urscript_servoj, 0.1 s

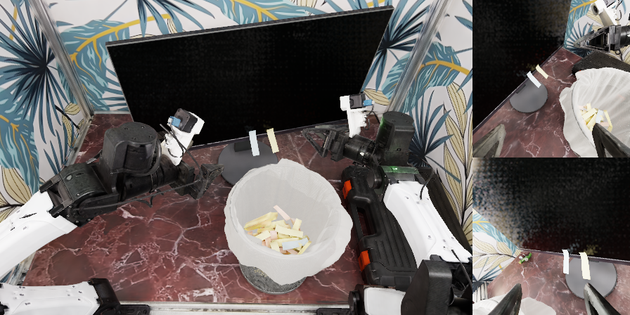R joints -3 66 51 1 -54 16, 345 -187 310, 61 78 -15, 64 -60 -47, 63. L joints -52 57 71 -36 -8 -3, 222 62 360, 66 -64 -39, -69 -72 0, 92. Camera -208 -12 867, 65 1 -76, 1 -100 0
servoj([-0.0586, 1.1516, 0.8944, 0.0205, -0.9379, 0.2867]) # right
rq_move(81) # right
servoj([-0.9139, 0.9981, 1.2325, -0.6338, -0.1371, -0.0529]) # left
rq_move(2) # left

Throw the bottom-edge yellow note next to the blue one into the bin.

servoj([-0.0562, 1.3063, 0.8414, 0.3042, -0.9943, 0.3957]) # right
rq_move(78) # right
servoj([-0.9043, 0.9830, 1.2325, -0.6491, -0.1124, -0.0384]) # left
rq_move(1) # left
